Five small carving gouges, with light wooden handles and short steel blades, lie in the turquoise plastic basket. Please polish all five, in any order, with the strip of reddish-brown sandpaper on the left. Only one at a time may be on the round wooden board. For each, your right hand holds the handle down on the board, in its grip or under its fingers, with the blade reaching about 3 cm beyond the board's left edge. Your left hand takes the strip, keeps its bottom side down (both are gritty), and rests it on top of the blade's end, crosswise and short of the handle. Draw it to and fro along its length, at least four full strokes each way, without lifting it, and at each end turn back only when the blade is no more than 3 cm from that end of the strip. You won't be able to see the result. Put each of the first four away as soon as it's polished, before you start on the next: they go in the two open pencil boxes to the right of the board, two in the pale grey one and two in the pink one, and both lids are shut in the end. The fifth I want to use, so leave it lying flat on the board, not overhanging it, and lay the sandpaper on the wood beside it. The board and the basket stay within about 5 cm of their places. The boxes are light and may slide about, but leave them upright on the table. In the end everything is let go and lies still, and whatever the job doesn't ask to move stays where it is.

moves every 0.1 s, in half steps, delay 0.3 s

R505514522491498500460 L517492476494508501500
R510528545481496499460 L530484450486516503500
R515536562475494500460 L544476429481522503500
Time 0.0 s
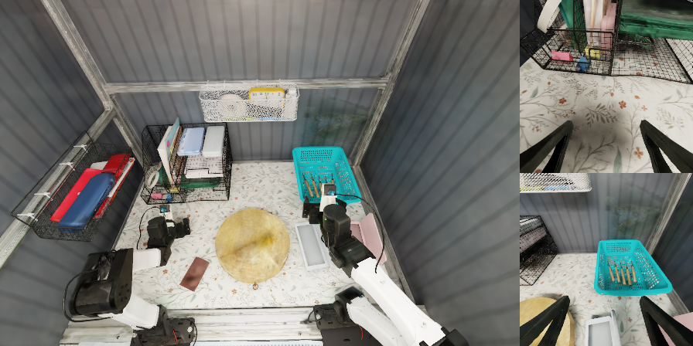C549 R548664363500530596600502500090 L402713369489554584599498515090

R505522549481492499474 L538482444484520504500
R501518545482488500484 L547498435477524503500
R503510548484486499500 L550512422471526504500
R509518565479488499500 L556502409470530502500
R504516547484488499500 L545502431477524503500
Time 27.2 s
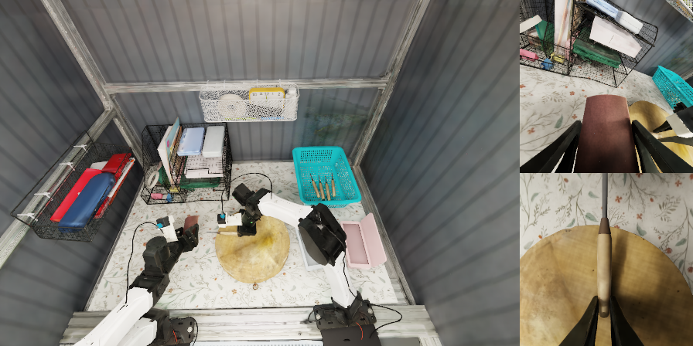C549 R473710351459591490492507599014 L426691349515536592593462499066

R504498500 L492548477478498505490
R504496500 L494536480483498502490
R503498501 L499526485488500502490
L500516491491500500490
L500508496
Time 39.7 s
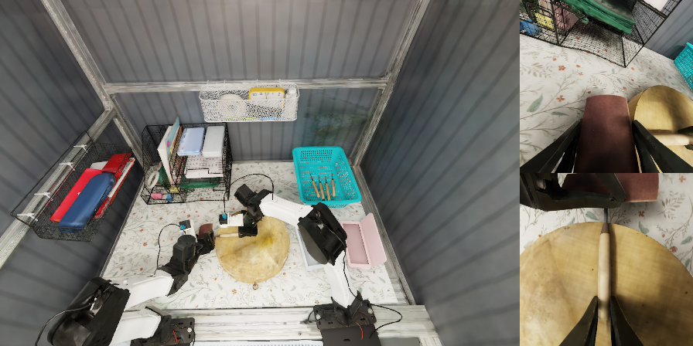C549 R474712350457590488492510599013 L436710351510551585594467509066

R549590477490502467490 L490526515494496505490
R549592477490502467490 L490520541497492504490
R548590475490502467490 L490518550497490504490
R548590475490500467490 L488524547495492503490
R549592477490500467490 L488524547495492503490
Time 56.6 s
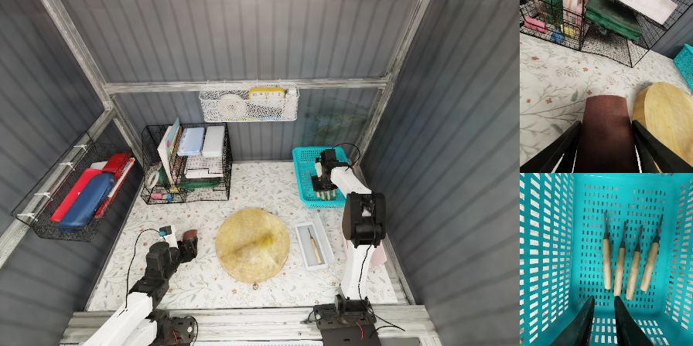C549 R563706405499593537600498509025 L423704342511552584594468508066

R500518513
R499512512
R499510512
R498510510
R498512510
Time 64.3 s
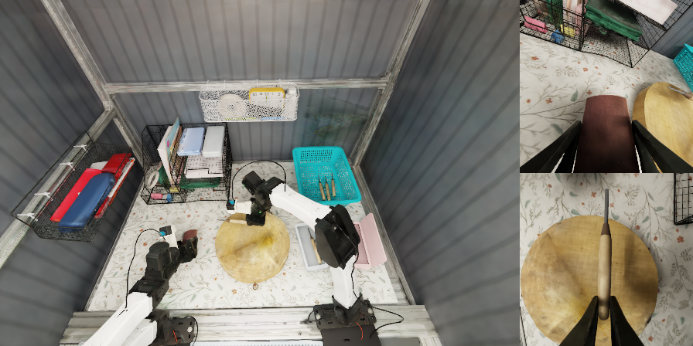C549 R483699356463593498508505600013 L423704342511552584594468508066

R479548486500488504490
R486532491500494504490 L517500502
R489518492 L531500504
R487502493 L539500505
R489496492 L518494509
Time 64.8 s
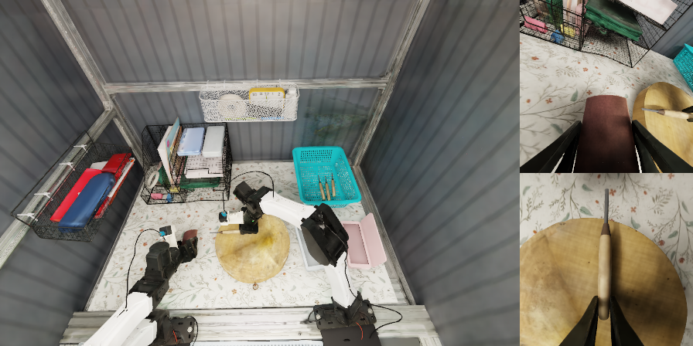C549 R476709352463592493495505600013 L423704342511552584594468508066

R492498489 L509486513504492500490
R494498488 L506482515504492500490
R495500491 L512482514504494500490
R499498494 L513478516506494499490
L514474518508494498490
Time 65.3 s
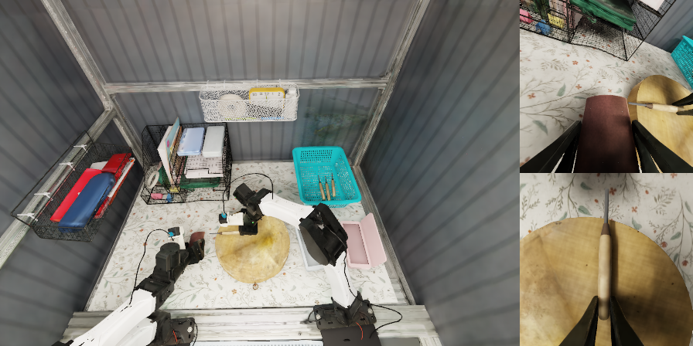C549 R475711352461592494494504600013 L430706341513555583595469506066

L515474519508494498490
L513474520508494498490
L506474520508494498490
L501474520508494498490
L499474519508494498490
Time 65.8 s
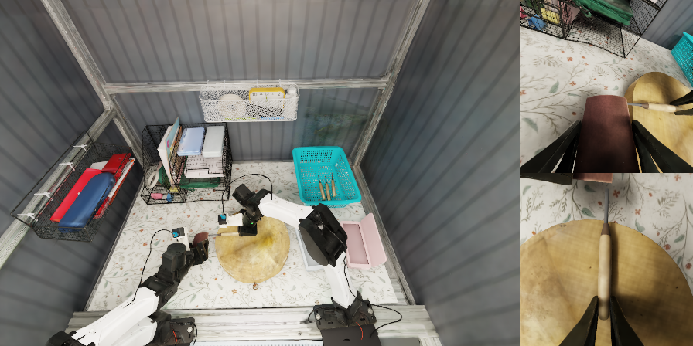C549 R474711351461592493493505600013 L434707341513556582595469506066

L499476516506494499490
L501476515506496499490
L501476515506496499490
L499482512
L499492507
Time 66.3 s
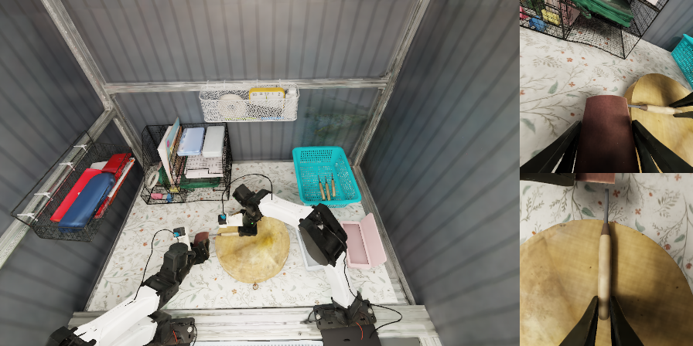C549 R474711351461592493493505600013 L434707342512555583595469507066

hold
hold
hold
hold
hold
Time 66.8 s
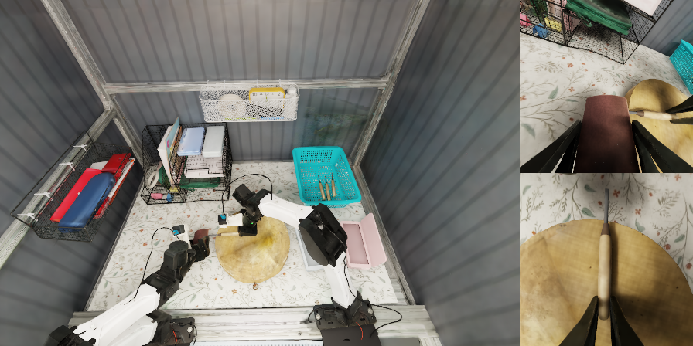C549 R474711351461592493493505600013 L434704343511553584595468508066

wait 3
R496508502 L500500530500496500490
R494518501 L499502559500492500490
R493522499 L497496567504492500490
R492524502 L492504574506490499490
R492526502 L489502578508488498490
R492526502 L491502565508490498490
R503542496497500495490 L497516554506494499490
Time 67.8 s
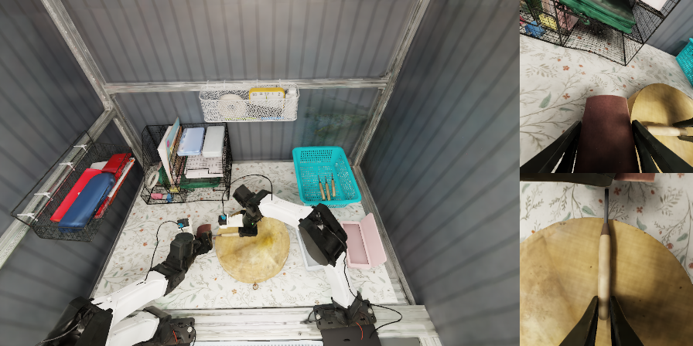C549 R475711351461592492493505600013 L435706351508555583595470511066

R513558491494500488490 L499530541505496497490
R529576482489502479490 L493534542502494499490
R545596474484502470490 L486522539500494500490
R543594475484502470490 L492520493496500500490
R543592478485502472490 L500526448489508501490
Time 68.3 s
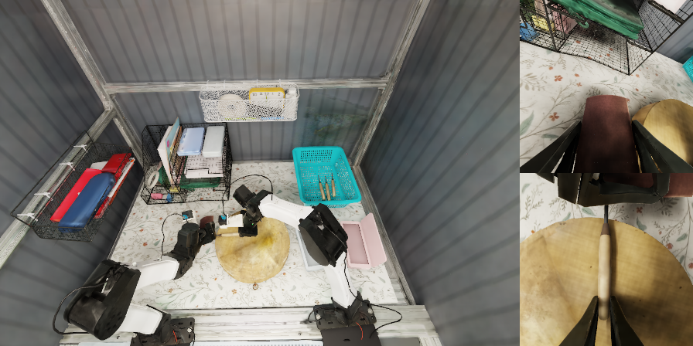C549 R475711351461592493493505600013 L436711362505554584594469514066

R540592477485502472490 L505532423488512502490
R540592477485502472490 L505530402486514503490
R540592477485502472490 L510530393486518503490
R540592477485502472490 L504532405484516504490
R540592477485502472490 L501536402484516504490
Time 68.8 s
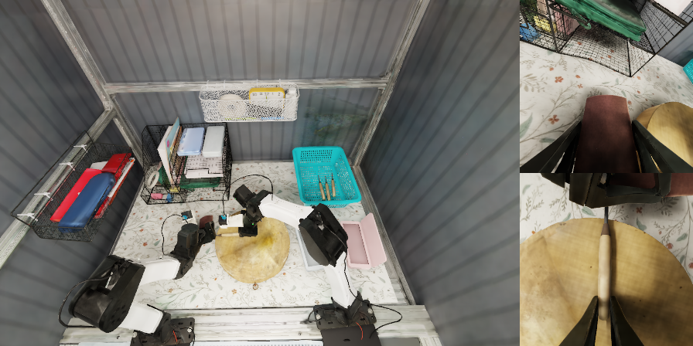C549 R475711351460592492493505600014 L435711361506552585594468513066

R540592477485500472490 L497536400485516506490
R540592477485502472490 L497538409485514506490
R540592477485502472490 L493530461489504506490
R540592477485502472490 L489528510492496506490
R539592475485502472490 L487528536492492506490
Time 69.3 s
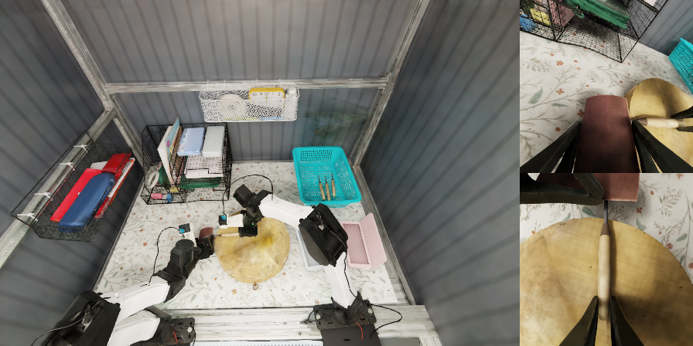C549 R475711351460592492493505600013 L437709346514551585594467504066

R540592477485500472490 L491518548495492503490
R540592477485500472490 L487522548493492504490
R540592477485500472490 L487520548493492504490
R540592477485500472490 L488520549495492503490
R540592477485500472490 L486520550494492501490
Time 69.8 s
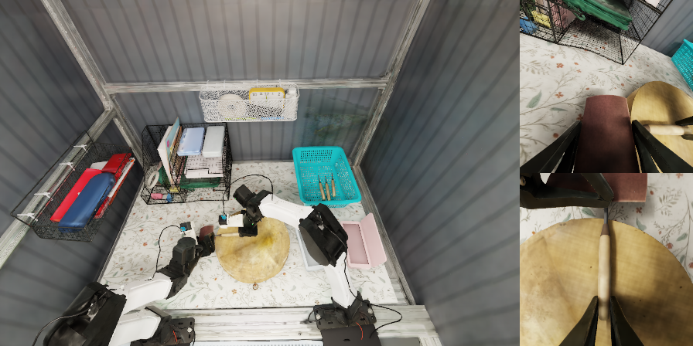C549 R475711351460591492494506600013 L437710351511551585594468508066

R540592477485500472490 L484520551494492501490
R540592477485500472490 L480522551494492501490
R540592477487500471490 L490526503490500503490
R540592477487500471490 L498528454488508502490
R540592477487500471490 L505530423486512503490
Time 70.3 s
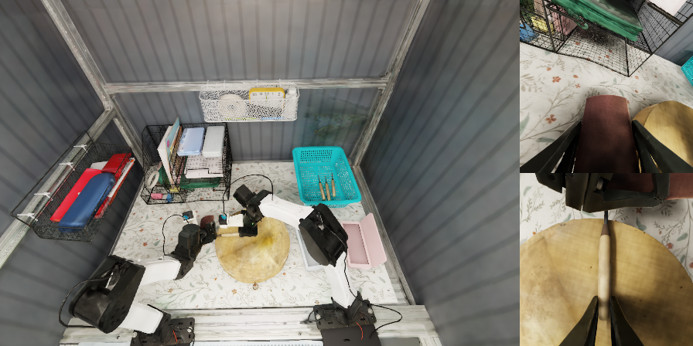C549 R475711351460591492494506600013 L436711363505552585594468514066

R540592477487500471490 L506530400486516503490
R540592477487500471490 L510530393486518503490
R540592477487500471490 L505532407484516504490
R540592477487500471490 L500536405485516506490
R540592477487500471490 L498536402485516506490
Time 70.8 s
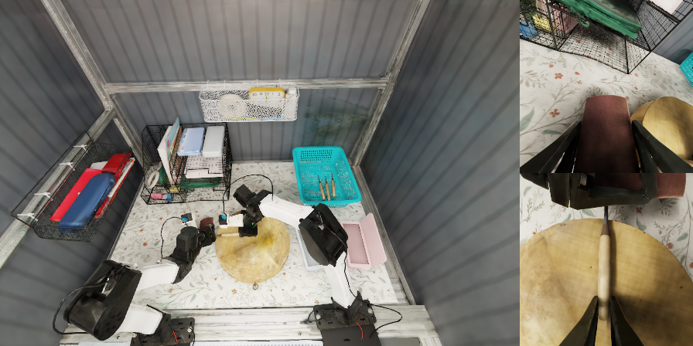C549 R475711351460591492494506600013 L436710358508552585594467511066

R540592477487500471490 L496538410485514506490
R540592477487500471490 L493530461489506506490
R540592477487500471490 L489528510492496506490
R540592477487500471490 L489528535492492506490
R540592477487500471490 L491518548494492505490
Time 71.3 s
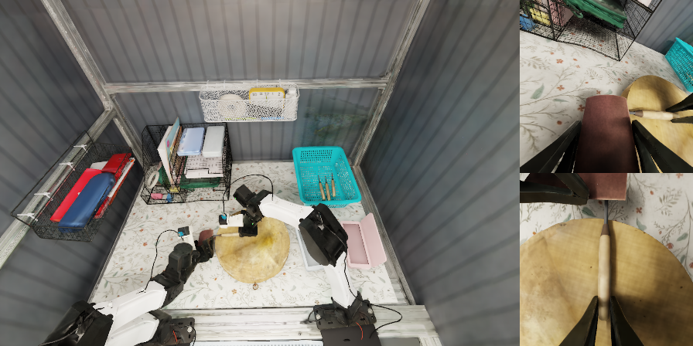C549 R475711351460591492494506600013 L438709344515551585594466503066

R540592477487500471490 L488522547493492504490
R540592477487500471490 L487522548493492504490
R540592477487500471490 L486522550494492501490
R540592477487500471490 L485522549494492501490
R540592477487500471490 L483522550494492501490
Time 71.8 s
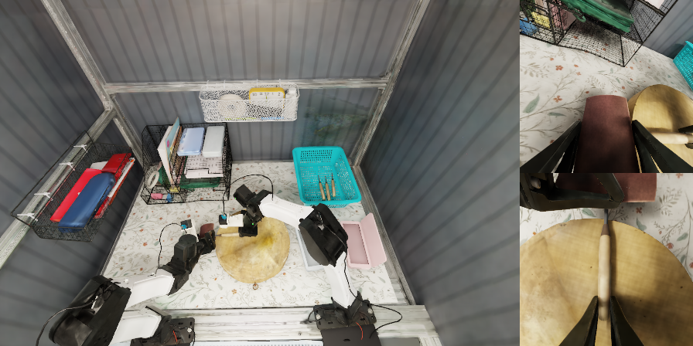C549 R475711351460591492494506600013 L437710353509551585594468509066

R540592477487500471490 L481522550492492502490
R540592477487500471490 L490526503490500503490
R540592477487500471490 L498528454488508502490
R540592477487500471490 L504532421484512504490
R540592477487500471490 L504530401486516503490
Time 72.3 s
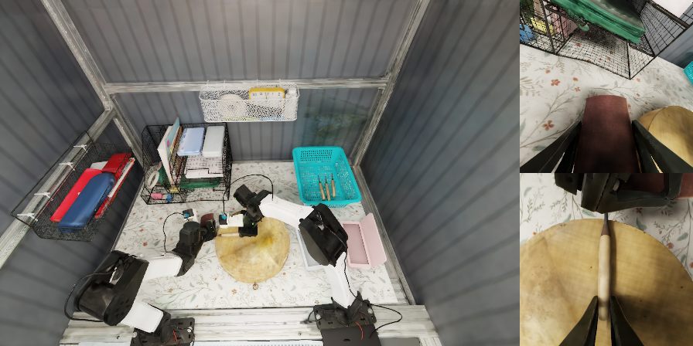C549 R475711351460591492494506600013 L436711366504552586594468515066

R540592477487500471490 L510530393486518503490
R540592477487500471490 L504532405484516504490
R540592477487500471490 L500534405485516506490
R540592477487500471490 L497536400483516507490
R540592477487500471490 L495538408483514507490
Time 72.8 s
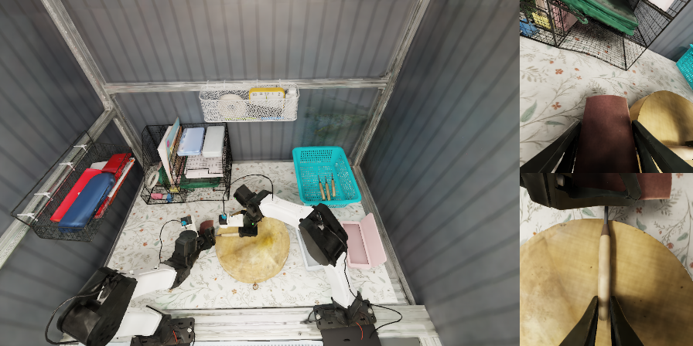C549 R475711351460591492494506600013 L437710355509552585594467510066

R540592477487500471490 L493532461489506506490
R540592477487500471490 L489530510492496506490
R540592477487500471490 L489532535492494506490
R540592477487500471490 L492518549496492505490
R540592477487500471490 L488522547493492504490
